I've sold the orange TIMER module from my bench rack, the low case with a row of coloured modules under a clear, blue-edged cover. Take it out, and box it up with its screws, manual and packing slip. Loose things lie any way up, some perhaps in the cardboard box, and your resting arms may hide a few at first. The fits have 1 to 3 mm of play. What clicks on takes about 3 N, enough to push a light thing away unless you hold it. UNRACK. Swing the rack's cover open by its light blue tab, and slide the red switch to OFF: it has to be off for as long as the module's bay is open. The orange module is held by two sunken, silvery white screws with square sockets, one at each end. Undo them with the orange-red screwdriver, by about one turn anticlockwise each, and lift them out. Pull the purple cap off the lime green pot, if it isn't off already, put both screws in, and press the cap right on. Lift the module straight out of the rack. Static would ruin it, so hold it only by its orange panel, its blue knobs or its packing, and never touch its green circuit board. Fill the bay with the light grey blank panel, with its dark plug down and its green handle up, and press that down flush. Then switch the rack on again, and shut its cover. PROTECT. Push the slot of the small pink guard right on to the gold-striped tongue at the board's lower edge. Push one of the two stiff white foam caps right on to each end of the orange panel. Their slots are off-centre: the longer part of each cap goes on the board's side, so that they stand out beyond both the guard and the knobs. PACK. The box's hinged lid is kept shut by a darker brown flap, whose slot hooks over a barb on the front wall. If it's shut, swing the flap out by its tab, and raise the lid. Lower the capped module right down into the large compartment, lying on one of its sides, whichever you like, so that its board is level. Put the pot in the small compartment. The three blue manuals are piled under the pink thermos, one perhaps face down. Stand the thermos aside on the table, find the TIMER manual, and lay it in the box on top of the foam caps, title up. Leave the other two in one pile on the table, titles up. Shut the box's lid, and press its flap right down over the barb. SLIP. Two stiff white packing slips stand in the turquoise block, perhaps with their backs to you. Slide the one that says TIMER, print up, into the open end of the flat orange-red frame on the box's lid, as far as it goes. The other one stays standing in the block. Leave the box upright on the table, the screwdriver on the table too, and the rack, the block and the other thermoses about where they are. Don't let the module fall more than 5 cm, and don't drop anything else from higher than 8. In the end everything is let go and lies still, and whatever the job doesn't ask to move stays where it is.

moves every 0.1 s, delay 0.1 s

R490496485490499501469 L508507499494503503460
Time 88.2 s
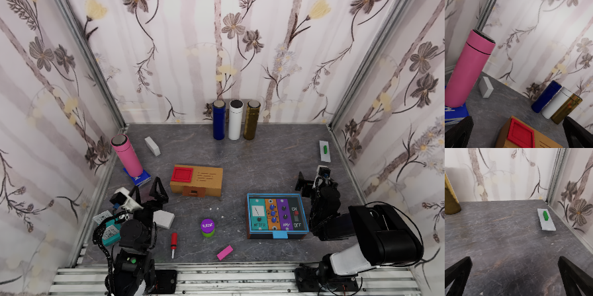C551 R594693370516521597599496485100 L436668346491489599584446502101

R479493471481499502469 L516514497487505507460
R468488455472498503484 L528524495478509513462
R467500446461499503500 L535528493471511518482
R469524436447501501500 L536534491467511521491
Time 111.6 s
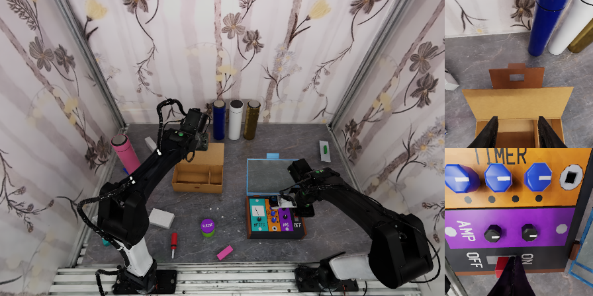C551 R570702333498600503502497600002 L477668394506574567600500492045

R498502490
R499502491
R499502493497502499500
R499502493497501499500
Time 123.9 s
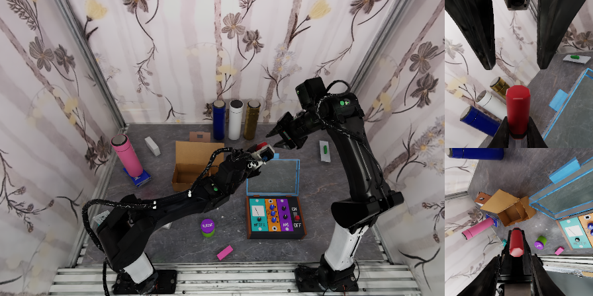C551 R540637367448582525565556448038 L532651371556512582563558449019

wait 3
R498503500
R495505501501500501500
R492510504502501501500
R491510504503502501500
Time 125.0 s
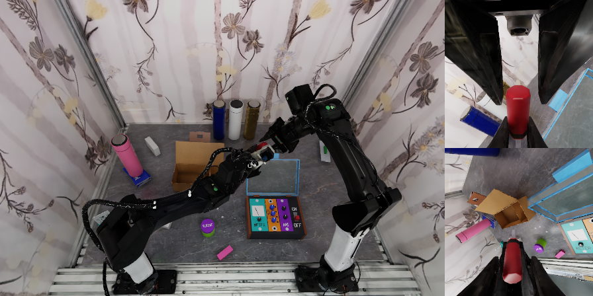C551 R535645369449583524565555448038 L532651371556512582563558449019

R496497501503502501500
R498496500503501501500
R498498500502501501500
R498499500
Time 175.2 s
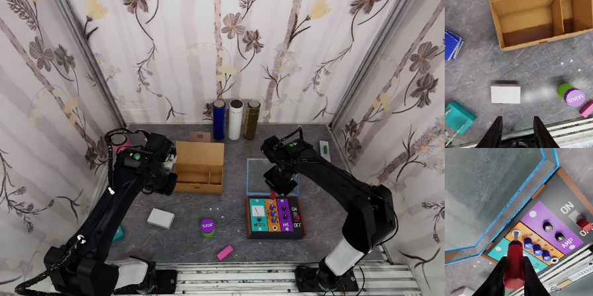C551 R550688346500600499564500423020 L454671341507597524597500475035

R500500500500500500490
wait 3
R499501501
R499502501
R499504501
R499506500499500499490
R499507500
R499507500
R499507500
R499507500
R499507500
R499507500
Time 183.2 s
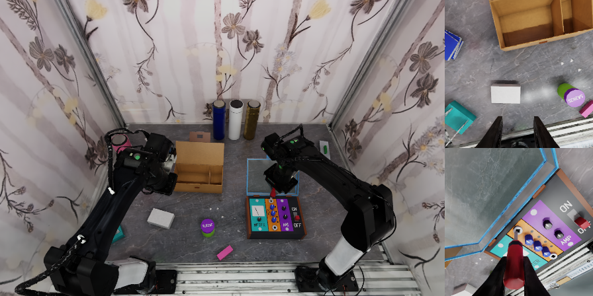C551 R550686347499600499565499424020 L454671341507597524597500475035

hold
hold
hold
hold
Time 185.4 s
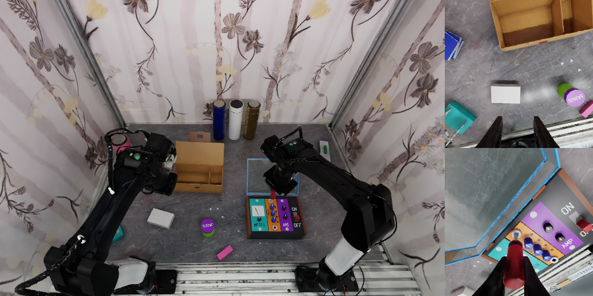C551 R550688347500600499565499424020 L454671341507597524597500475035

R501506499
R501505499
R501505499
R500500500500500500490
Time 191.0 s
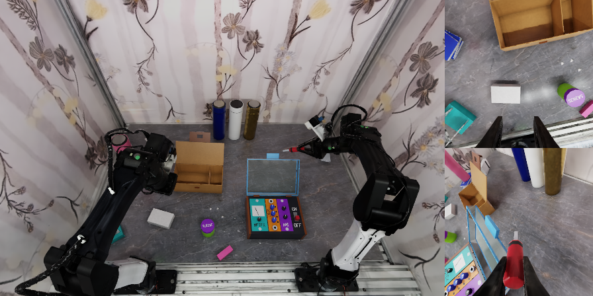C551 R576671386427558537563533571020 L454671341507597524597500475035

R520537563522508509490
R514543563524503505490
R508551554524501502490
R493553538528504496490
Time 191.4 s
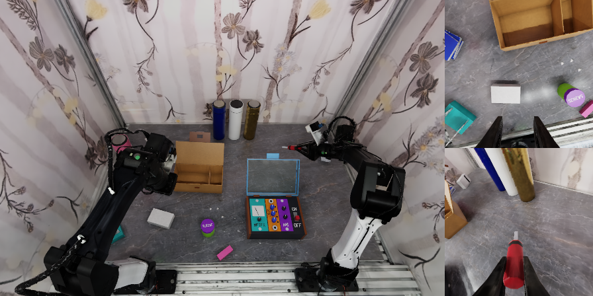C551 R582690402429547552568530567020 L454671341507597524597500475035

R482549528533508492490
R480536519531509491490
R486523519529509492490
R498507519524507494490
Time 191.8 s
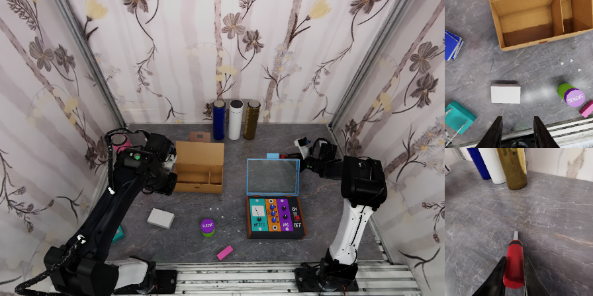C551 R576712406433541562572516568020 L454671341507597524597500475035

R505507513515507496490
R506506507508505497490
R505505503505504498490
R504505500502504499490
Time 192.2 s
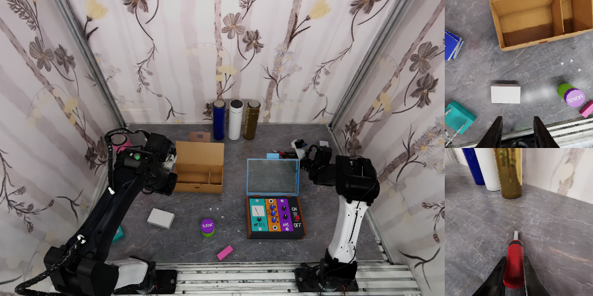C551 R575713410436533569574503567020 L454671341507597524597500475035

R502505498502503499490
R502505498
R502505498
R502505498
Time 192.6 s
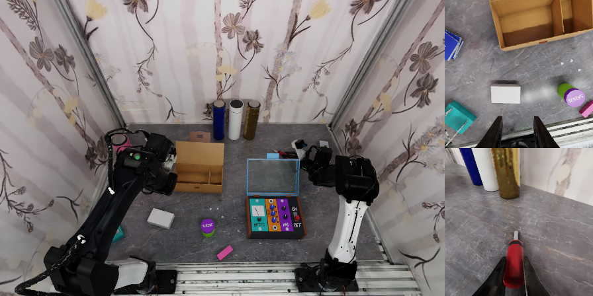C551 R576713411437532571575502566020 L454671341507597524597500475035

R501504498
R501504499
R500504499
R500503499
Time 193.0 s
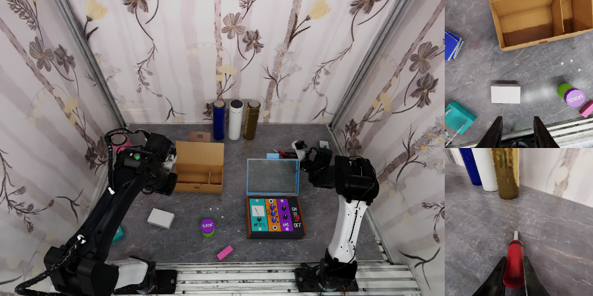C551 R576713410438531572576500565020 L454671341507597524597500475035

R500503499
R500503499
R500503499
R500503499
R500503499
R500503499
R500503499
R500503499
R500503499
R500503499
R500503499
R500503499
R500502499
R500502499
R500501499
R500498500500500500490
R500498500500500500515
R500498500500500500515
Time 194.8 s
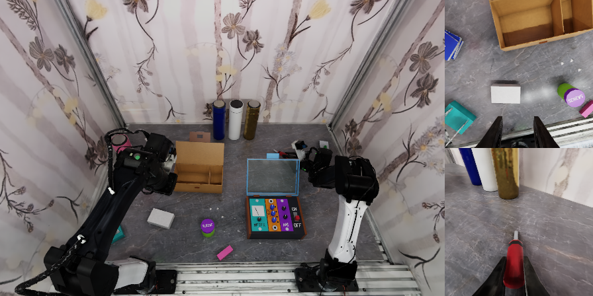C551 R576714410439532572576501565022 L454671341507597524597500475035

R500497501501500500511
R499487504505499500500
R499482506508498499500
R499483506508498499500
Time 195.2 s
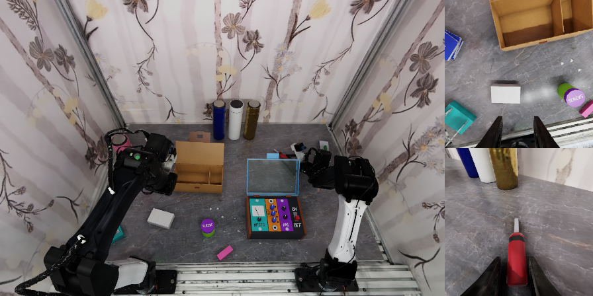C551 R577718409439536571577505564033 L454671341507597524597500475035

R505480498507498499500
R510479491506499499500
R523469481508502491537
R536455476511505483537
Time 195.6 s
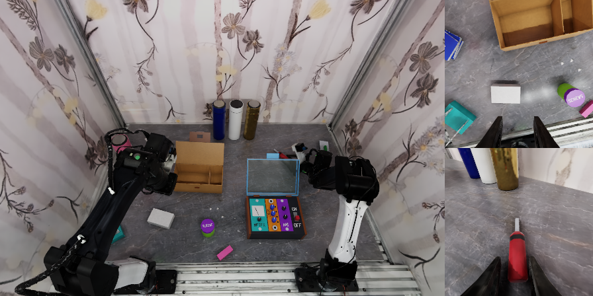C551 R578717407439535571577504563042 L454671341507597524597500475035

R544442475514508471520
R547439475514511462500
R544450469508512456500
R542463463502514454500
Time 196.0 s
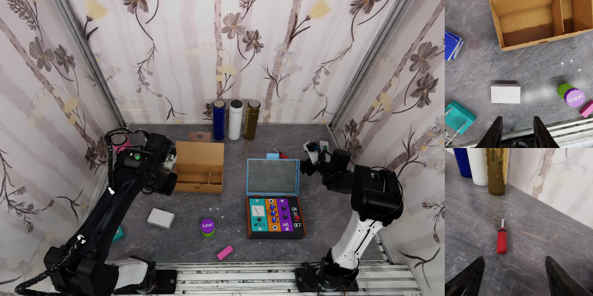C551 R592695399459537583579470553071 L454671341507597524597500475035

R536473456494514453500
R531477451489515453500
R514474445486511453500
R497472440484508454500
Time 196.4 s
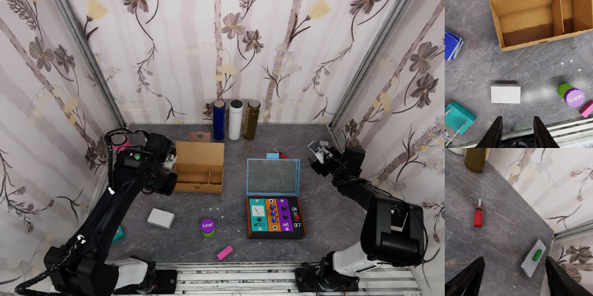C551 R600681387490548587564436542071 L454671341507597524597500475035

R477478438485501460500
R468483439486497466500
R459493442490491475500
R453499446492487481500
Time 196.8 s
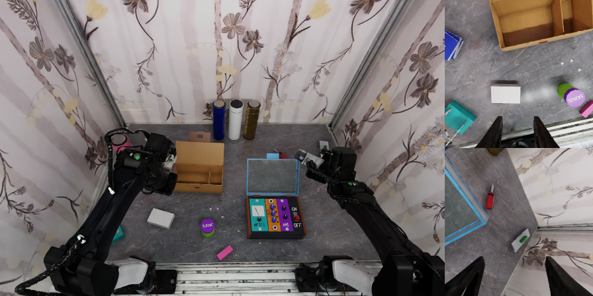C551 R585671370501555583536422551071 L454671341507597524597500475035

R449508448494484489500
R447518449494482494500
R449527448492483498500
R449528448491484502500
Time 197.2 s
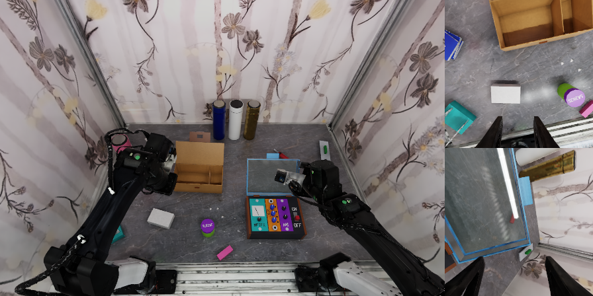C551 R564674354484559579516422561071 L454671341507597524597500475035

R452528447489489505500
R455528445487494507500
R457525445486505509500
R458522446486516510500
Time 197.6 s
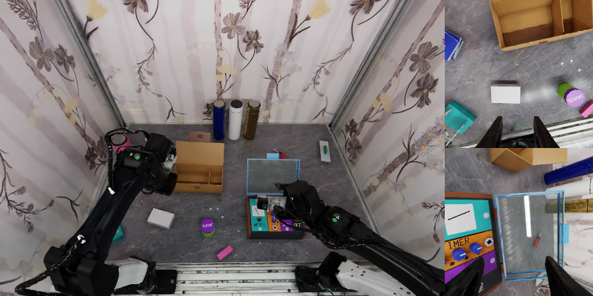C551 R546681338469566569508430571071 L454671341507597524597500475035

R453514459492528516500
R447501474500538523500
R441497489506541534500
R438498495509539543500
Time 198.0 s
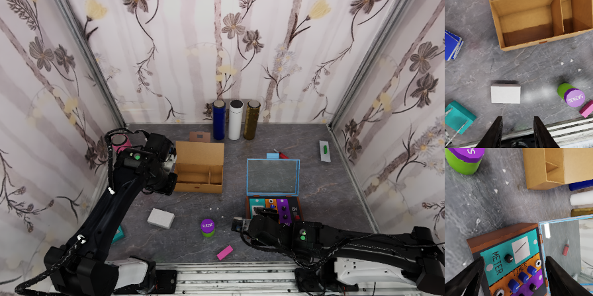C551 R526691320472571564522439577071 L454671341507597524597500475035

R438505497507534551500
R436512495505529555500
R441519491501524557500
R449526489498520557500
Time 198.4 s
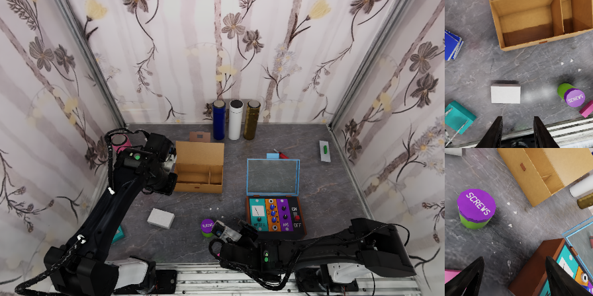C551 R507700315468558575562452563071 L454671341507597524597500475035

R464521491496516551500
R471512494496512546500
R480495498497509535500
R486486501499507524500
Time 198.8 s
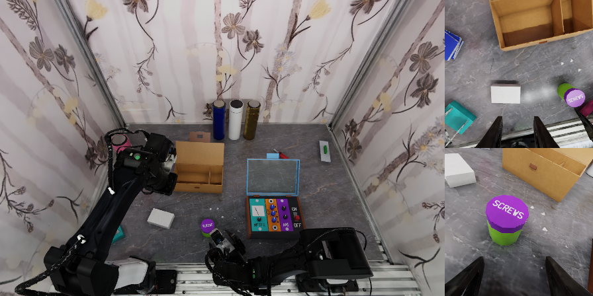C551 R497712311457547577582484555071 L454671341507597524597500475035

R493484502501505515500
R498488503502504509500
R500492502502503505500
R502495502502503502500
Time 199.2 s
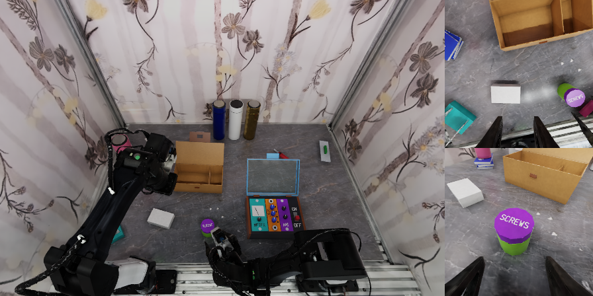C551 R493710311452541578585498553071 L454671341507597524597500475035

R503497502502503501500
R503499501
R502500501
hold
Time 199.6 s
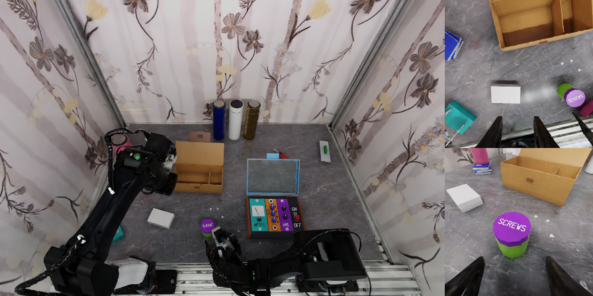C551 R494708312453539580586499551071 L454671341507597524597500475035

hold
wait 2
R498502501
R495502503
R490502507
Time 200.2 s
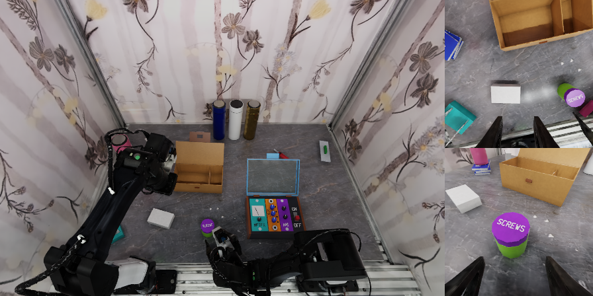C551 R494709312454538580586499550071 L454671341507597524597500475035

R484501511
R480501514
R480500515
R483500511499497501500
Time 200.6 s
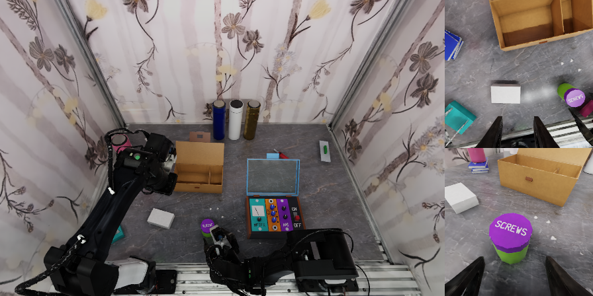C551 R492711315456538581587497549071 L454671341507597524597500475035

R484500509499497501500
R484499508499497501500
R485499508499497501500
R486499508499497501500
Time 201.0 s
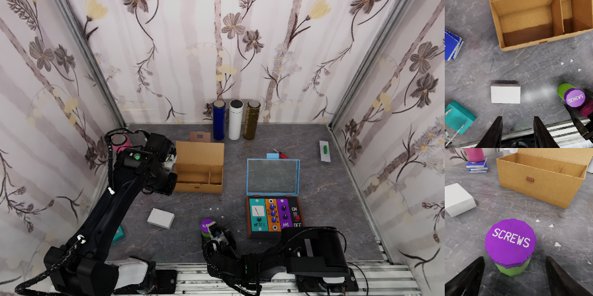C551 R490712318456539581587497549071 L454671341507597524597500475035

R487499506499497501500
R487499506500497501500
R486499507500497501500
R488498506
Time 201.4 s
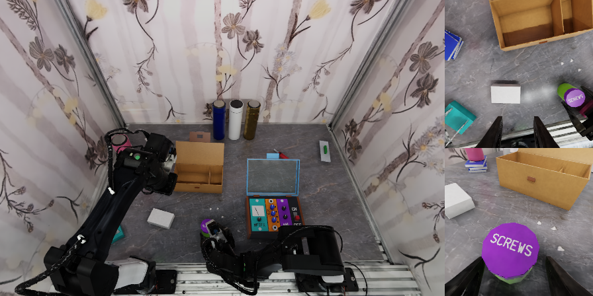C551 R489713320455539581587497549071 L454671341507597524597500475035

R489497504
R490496502499498502500
R490496501499498502500
R490496502
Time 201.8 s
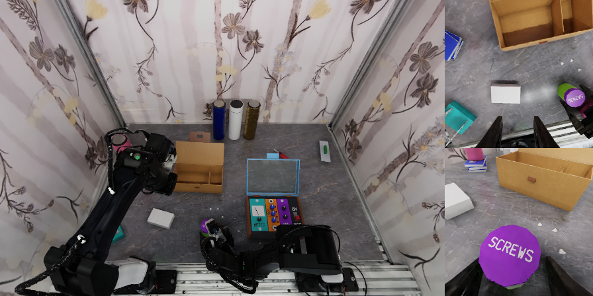C551 R488713320455539581587497550071 L454671341507597524597500475035

R491497501
R493497501
R496499501
hold
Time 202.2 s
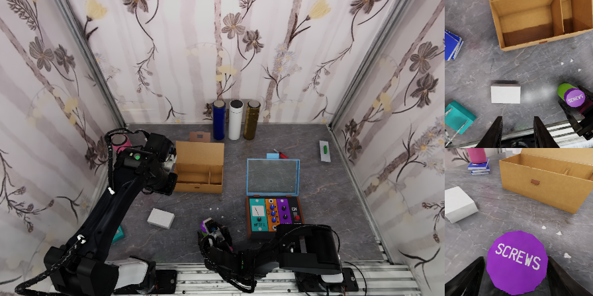C551 R486712321454539580586499551071 L454671341507597524597500475035

hold
hold
hold
hold
R500500500500500500470 L504498501497495495532
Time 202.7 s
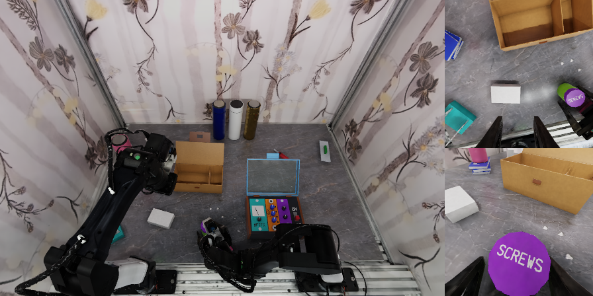C551 R486713321453539579586499551071 L454671341507597524597500475035

R500500500500500500470 L507495502495490491532
R500490502501499499484 L512491505491482484517
R500480503502499499491 L517488506488476478500
R495463520509495494491 L520487505486472474500
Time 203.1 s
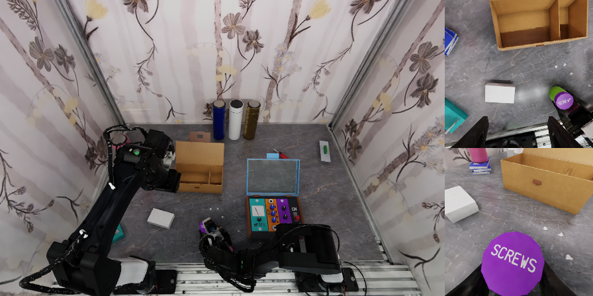C551 R486712321453539579586497552051 L456669344514597521599488488066

R491447535517492490491 L523488502484471472500
R485433548524489488490 L524487501484470471500
R481426551528486487490 L525486502483470470500
R478424548529483486490 L525484503483470470500
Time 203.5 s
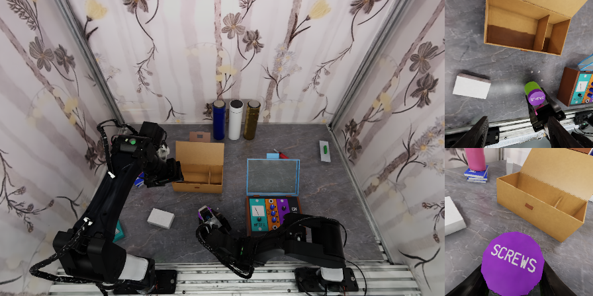C551 R485703333454534582582480554051 L460666345531594516593466515066

R476422546531481485490 L526483505483470470500
R477425540529482487490 L524485505485473473500
R479429534527482488490 L521486506488477476500
R484446516519486493490 L515490505492484483500
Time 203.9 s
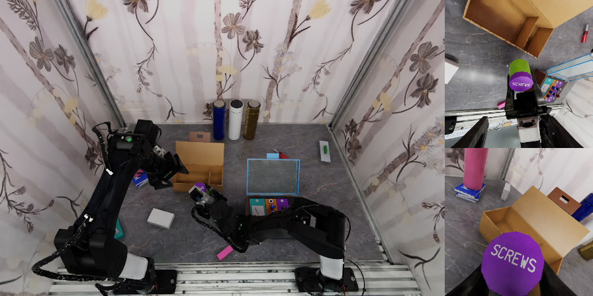C551 R480688351447522582568453556051 L466663347550585515573449545066

R489460503513490498490 L509494503494491489500
R493471494507493501490 L506496500497495493500
R494473493505495504490 L504497500498497496500
R496473494504497505490 L503498500499498497500
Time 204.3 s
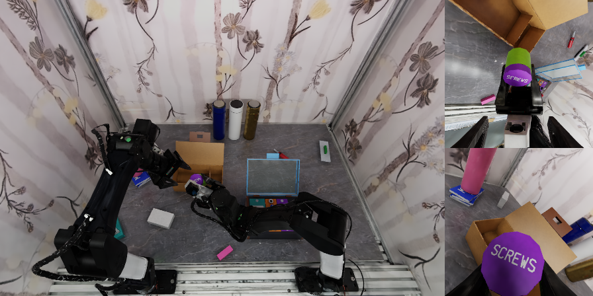C551 R478683355443519580559441556051 L468661348556581516564445554066

R497473494503498506490 L502499499499499497500
R497475495503498506490 L502499499
R498481496502499505490
R498491498501499503490
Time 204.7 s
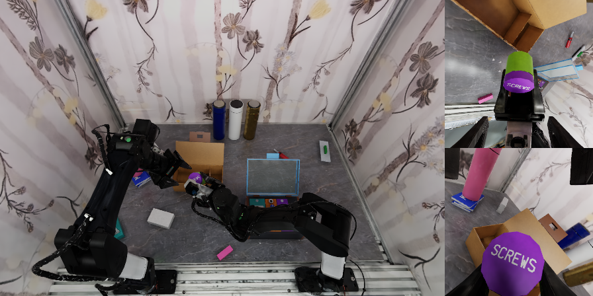C551 R477676354440514579560442555051 L469661348558580516561444556066

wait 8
R500502501
R500502501
R500502500
R500502500
R500502500
R500502500
R500502501
R500502500
R500502500 L502503502
R500502500 L505507505500501499500
R500502500 L510513507
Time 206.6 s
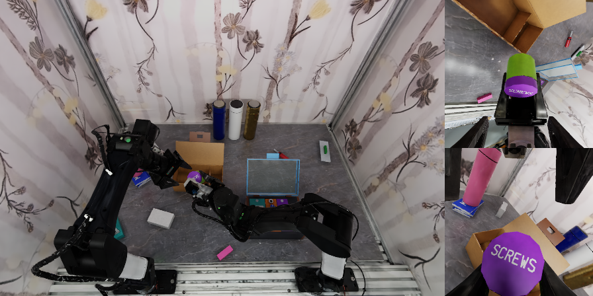C551 R477675354440513579560443555051 L469661348559579516561444556066

R500502500 L513516509
R500502500 L513513508
R500502501 L513511508
R500502500 L511511508
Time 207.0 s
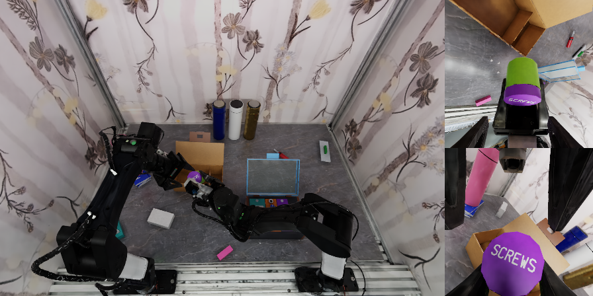C551 R477675354440513579560443555051 L471665349559579516561443556066

L511512507
R500502500 L509512506
R500502500 L508510506
R500502500 L507510506
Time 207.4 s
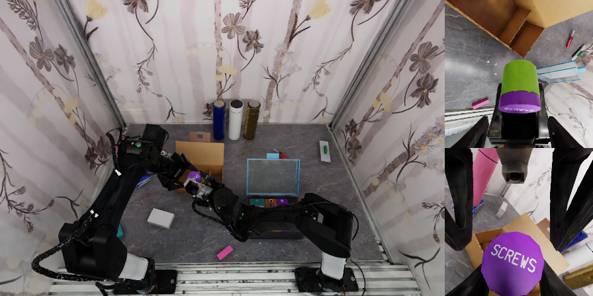C551 R477675354440513579560443555051 L474668350560578516560443556066

L507510506
R500502500 L507511506
L505509505
L504507504
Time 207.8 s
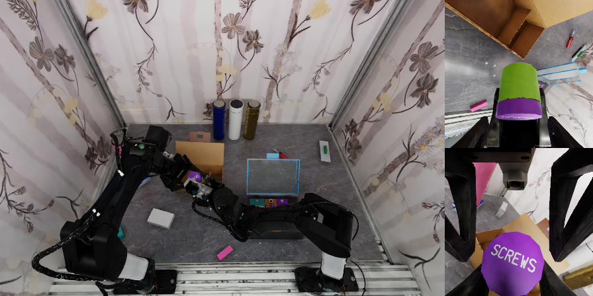C551 R477675354440513579560443555051 L476669350560578516560442555066

L503506504
L502506503
L502505503
L502505502
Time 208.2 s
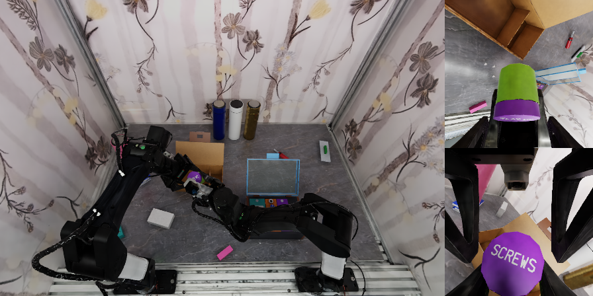C551 R477676354440513579560443555051 L476669351560578517560442555066

L502505502
L501504502
L500502502
hold
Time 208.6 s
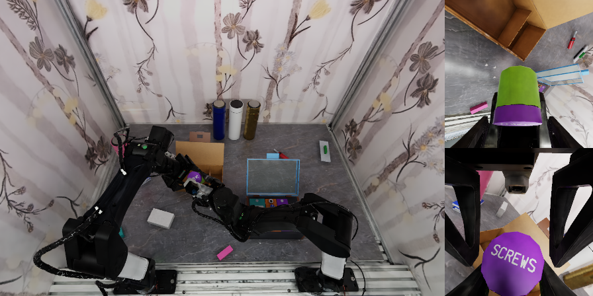C551 R477676354440513579560443555051 L476671351559579516561443555066

hold
hold
hold
L500499500501500500476
L500499500501500499476
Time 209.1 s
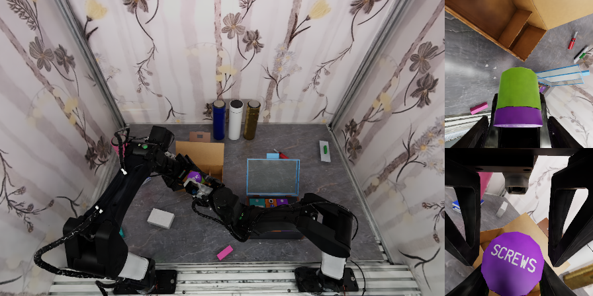C551 R477676354440513579560443555051 L476671351559579516561443555061

L500499500501500500487
L500499499501500500493
L500499500501500500493
L500499500501500499493
L500498499
L500496498
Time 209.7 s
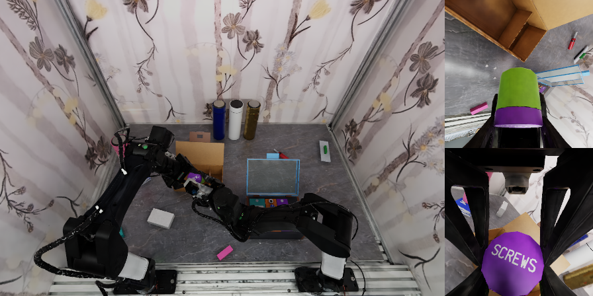C551 R477676354440514579560442556051 L476671351559579516561443555051

L499493496
L498490494
L496484490
L495480487
